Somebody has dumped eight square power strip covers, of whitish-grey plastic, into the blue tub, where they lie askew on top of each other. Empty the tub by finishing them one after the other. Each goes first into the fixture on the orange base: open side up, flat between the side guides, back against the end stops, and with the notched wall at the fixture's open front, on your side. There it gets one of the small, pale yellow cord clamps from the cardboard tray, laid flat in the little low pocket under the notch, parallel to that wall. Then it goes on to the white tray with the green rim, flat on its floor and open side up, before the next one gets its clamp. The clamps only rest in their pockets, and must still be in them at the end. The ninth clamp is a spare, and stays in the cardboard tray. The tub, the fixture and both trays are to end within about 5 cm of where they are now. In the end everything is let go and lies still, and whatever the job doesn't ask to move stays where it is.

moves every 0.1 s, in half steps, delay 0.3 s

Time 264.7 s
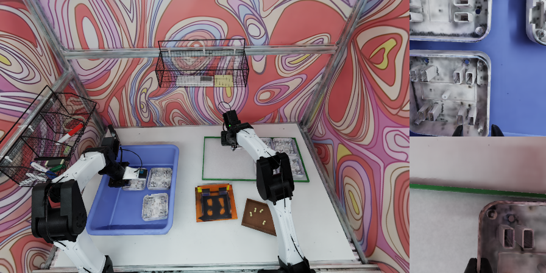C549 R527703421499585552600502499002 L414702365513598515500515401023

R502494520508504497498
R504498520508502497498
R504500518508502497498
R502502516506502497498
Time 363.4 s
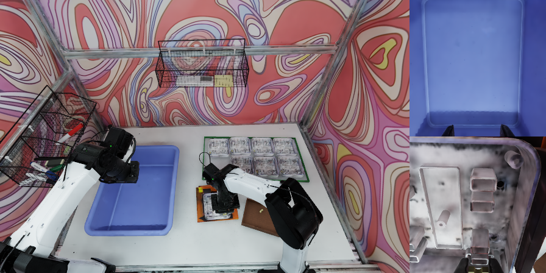C549 R514710333501600492600499508015 L432661348499594533600501501038

R505504493
R505504493
R505504493
R504502496
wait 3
R498500500
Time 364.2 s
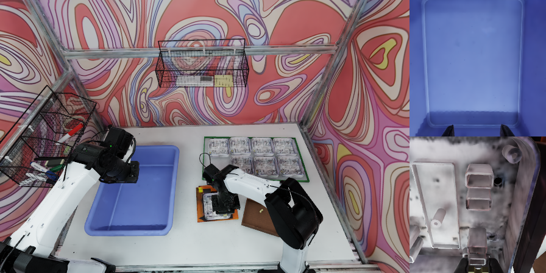C549 R515710332502600491600499507015 L432661348499594533600501501038

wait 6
R498500500500500500514
R500500500500500500505
hold
hold
R498480504507500505500
R495460509513500511500
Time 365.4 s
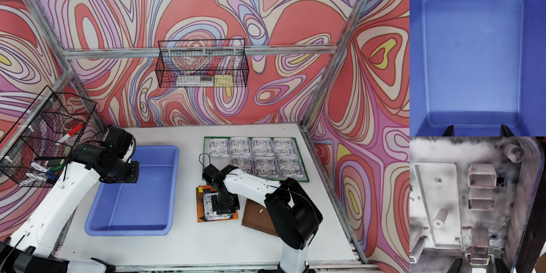C549 R515710332502600491600499508021 L432661348499594533600501501038

R491446511519486512500
R487436511524470514500
R486448505525436508532
R484462502526410501532
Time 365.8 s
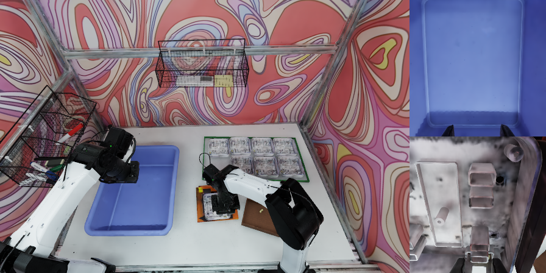C549 R514708333500600494600501508021 L432661348499594533600501501038

R484472502530390501516
R484476504532380503500
R483474508535376508500
R475470513538372514500
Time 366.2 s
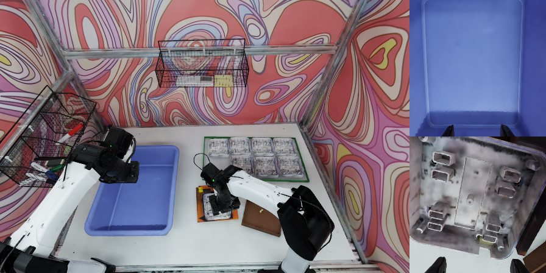C549 R512702331499600503591500541052 L432661348499594533600501501038

R469470513538370520500
R465470512536368522500
R461470510531378527500
R459470508525388530500
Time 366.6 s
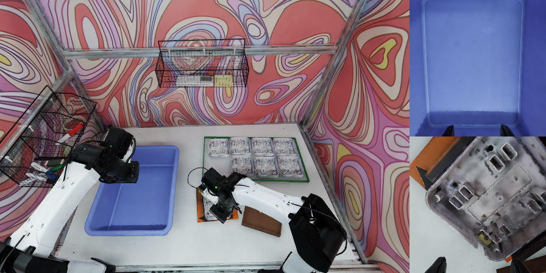C549 R513701329492599512553494584052 L432661348499594533600501501038

R467474509519422524500
R473478509514450521500
R477480506512470517500
R482480506508482515500
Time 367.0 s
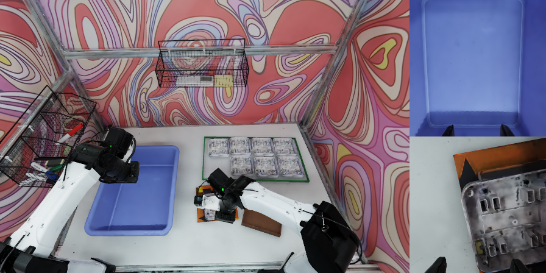C549 R510700329478597512505489599052 L432661348499594533600501501038

R484480506508490515500
R487480507505494514500
R488484505505496512500
R490490505503498508500
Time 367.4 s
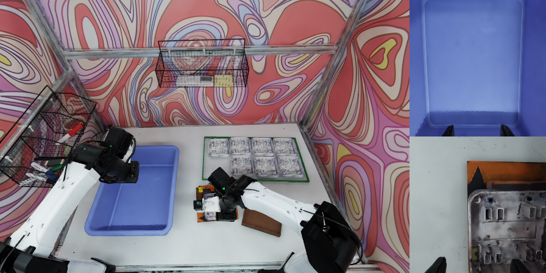C549 R509699329475596511495487599052 L432661348499594533600501501038

R494496503
hold
hold
hold
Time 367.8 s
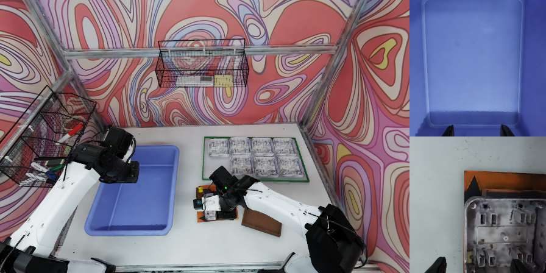C549 R507697330470594513493485599052 L432661348499594533600501501038

hold
R502520498494500499490
R500538496488498499490
R501558494481498496495
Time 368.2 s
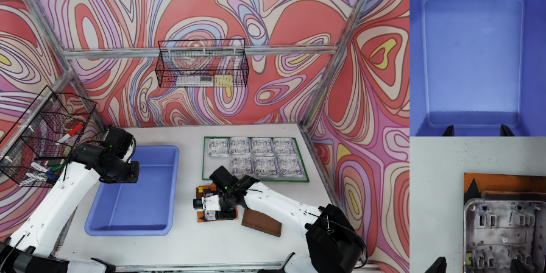C549 R507697330469594513493485599052 L432661348499594533600501501038

R501574490477498492500
R503574486477498488500
R504568483479498488500
R505554487483498490500
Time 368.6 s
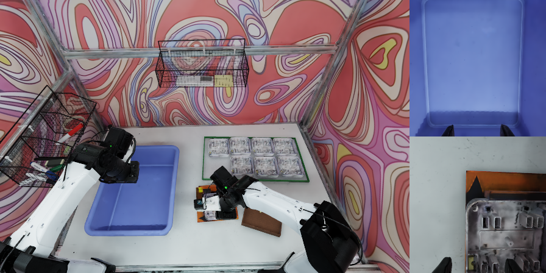C549 R508703330470595506493491599043 L432661348499594533600501501038

R507546487485498489500
R505532491489498493460
R505522491493498495460
R503514494496498496480
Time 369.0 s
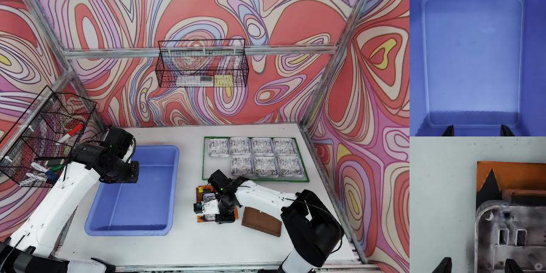C549 R508711328475597498493500600043 L432661348499594533600501501038

R503514494496500496500
R503514494495500494500
R503514494495500494500
R505514491496500496498
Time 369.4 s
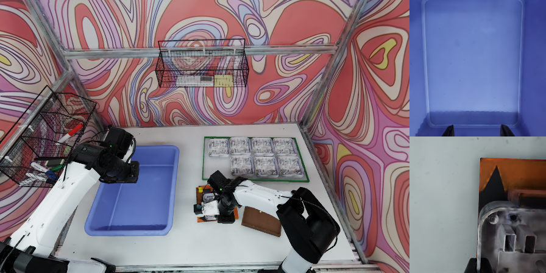C549 R509712328476597497492501600002 L432661348499594533600501501038

R505512489496500496498
R505512487496500496498
R505512485496500496498
R506490483502500502498
R508466483509502507498
R509434485515508513498
R507404489522514516498
R502402524515540513498
R498416559507562505498
R491446591498580500498
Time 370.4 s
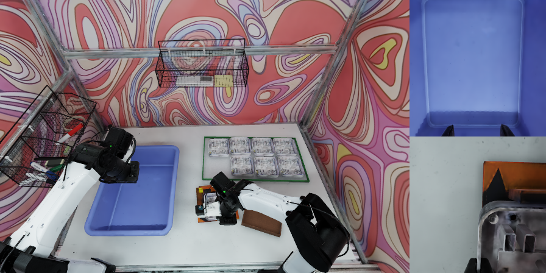C549 R509706326469595504494494600002 L432661348499594533600501501038

R484460614498588500498
R488476618496592500498
R492482615496592500498
R494482615496592502498
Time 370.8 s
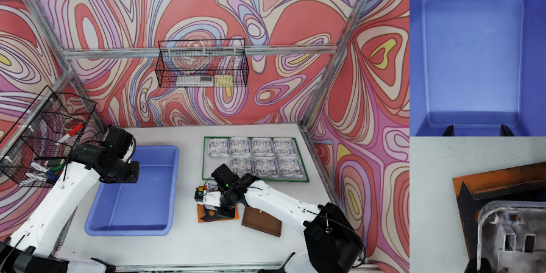C549 R507697333469594512518493598002 L432661348499594533600501501038

R493480613498592502498
R493482613498592502498
R495482611498592502498
R499484609498594502498
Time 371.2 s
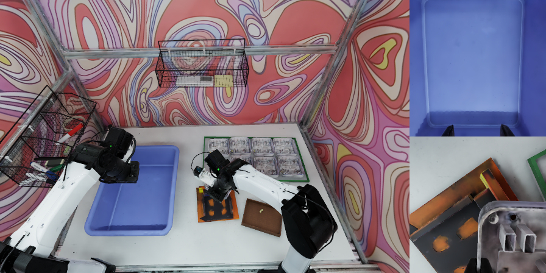C549 R504697352477595520561499579002 L432661348499594533600501501038

R503484606500594502498
R501486606500594502498
R501490606502592502498
R499506607504584502498
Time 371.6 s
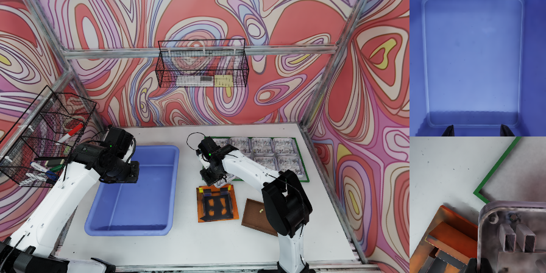C549 R500697369485596524588502547002 L432661348499594533600501501038

R499522605506578501498
R502536576504552498498
R505544550501530494498
R510522523501516492498
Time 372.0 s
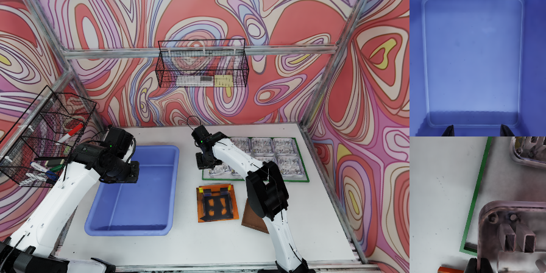C549 R497700387492596528599505510002 L432661348499594533600501501038

R510498519505510493498
R508478519510508495498
R508474519512508497498
R510476519512508495498
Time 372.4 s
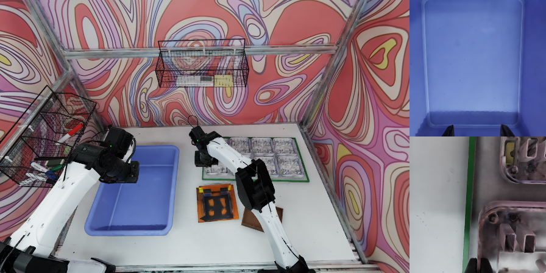C549 R496709390496597525600504500002 L432661348499594533600501501038

R510478517510508495498
R508478515510506497498
R503482512508504497498
R503492506
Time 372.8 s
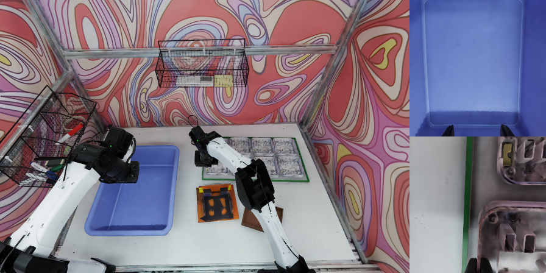C549 R497708391498596527600503498002 L432661348499594533600501501038

R500492504
R498494502
R498496500
hold
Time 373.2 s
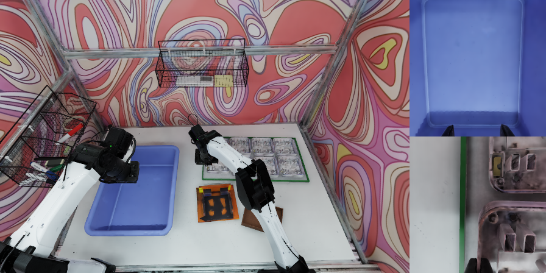C549 R497706393500595530600501496002 L432661348499594533600501501038

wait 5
R500514498496498500498
R500528498494498499498
R502542496492500497498
R503556494489500495498
R505564491487500493498
R505562491487498495498
R505552491489498495498
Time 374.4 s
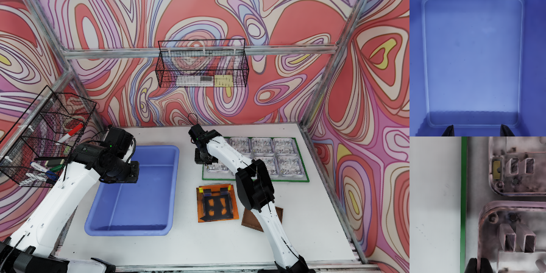C549 R497707393500596530600501496002 L432661348499594533600501501038

R505544491492500497498
R503538494492500497498
R503538494492500497498
R503536494492498497517
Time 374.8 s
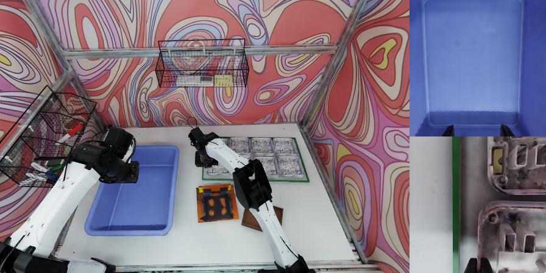C549 R498712393502596527600499496002 L432661348499594533600501501038

R503532494492498499517
R503526494494500499512
R503526494494500499500
R503522494
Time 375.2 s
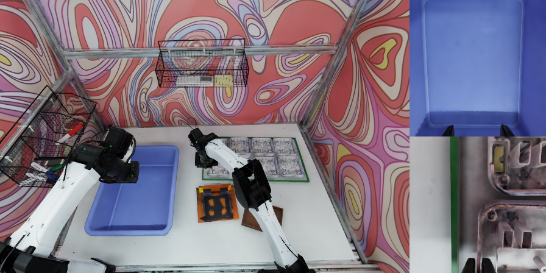C549 R498713393502597526600499496017 L432661348499594533600501501038

R502516496
R502502498
R500496498500500502500
R498470502504500504500
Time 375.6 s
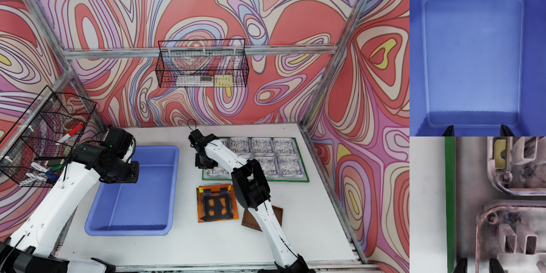C549 R498715392503597525600498496017 L432661348499594533600501501038

R496444504509500507500
R493408509517500512500
R491372513524500516500
R496354502526500517527
R503356492526500515527
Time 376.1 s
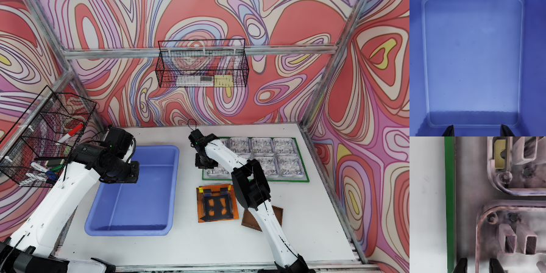C549 R498715392503597524600498496017 L432661348499594533600501501038

R530386443515500509514
R553416404504500504500
R571430370498500498500
R575426364498500498500
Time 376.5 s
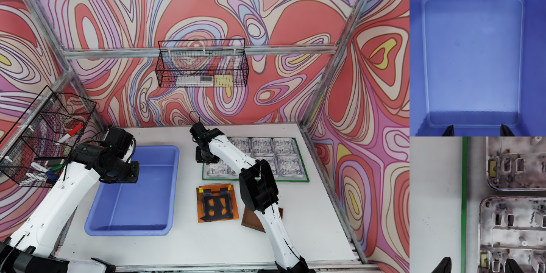C549 R499698390497595533600504496043 L432661348499594533600501501038

R576424362498500498500
R578428355496500496500
R577436353495500494500
R576444354493500493500
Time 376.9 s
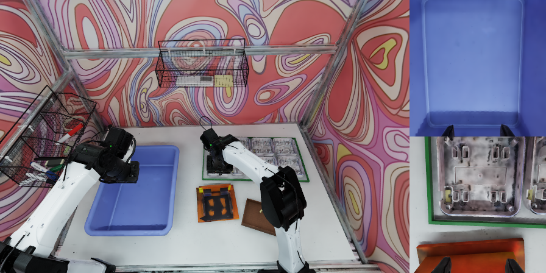C549 R514691368501596526600501496044 L432661348499594533600501501038

R558454383498500496500
R544462415502500498500
R525476451
R513486473
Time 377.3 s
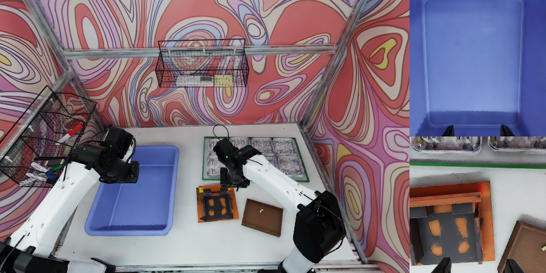C549 R525682347502597523600499496044 L432661348499594533600501501038

R507492485
R507492487
R505492489
R505492491
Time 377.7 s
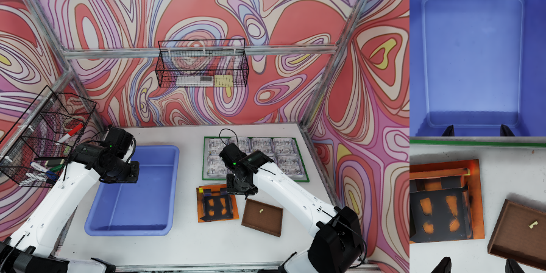C549 R527680343501597523600500496044 L432661348499594533600501501038

R504492496
R504496498
hold
hold
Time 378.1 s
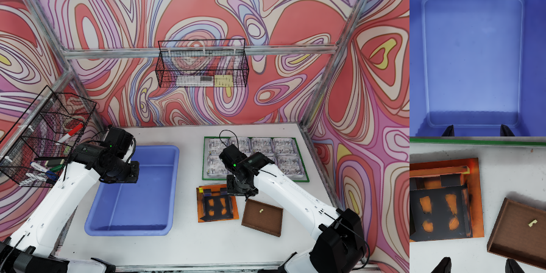C549 R527679342502597525600499496044 L432661348499594533600501501038

hold
hold
hold
hold
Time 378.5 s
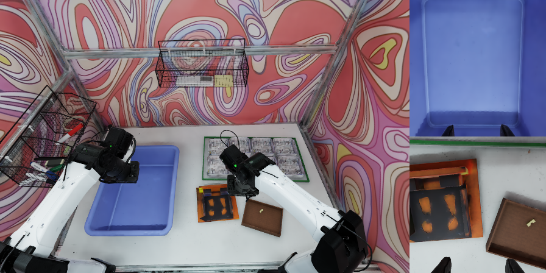C549 R528679342502597525600499496044 L432661348499594533600501501038

hold
hold
hold
hold
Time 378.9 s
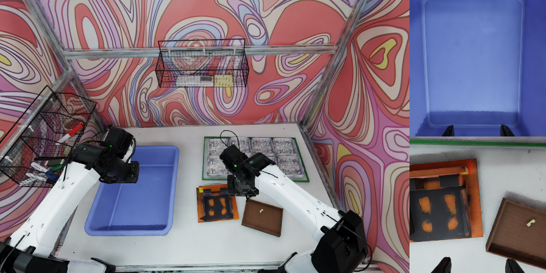C549 R528679342502597525600499496044 L432661348499594533600501501038

hold
hold
hold
hold
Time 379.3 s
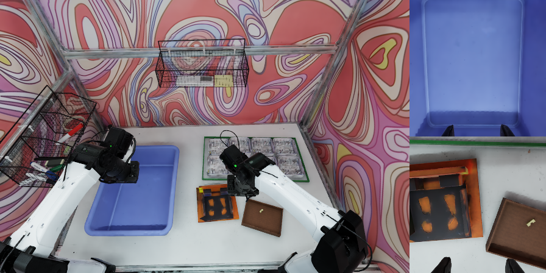C549 R528679342502597525600499496044 L432661348499594533600501501038

done
